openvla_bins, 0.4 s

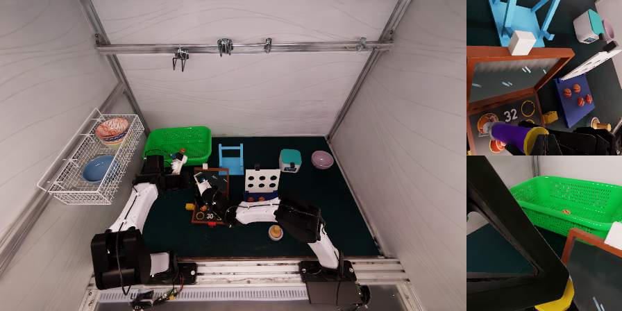R -154 135 838, -58 -41 70, 80 -44 40, 21. L -162 105 805, 68 3 74, 73 -20 -66, 0. Camera 874, -1 -65 -76

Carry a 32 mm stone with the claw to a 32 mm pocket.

127 129 127 128 128 128 0 128 128 128 128 128 128 0
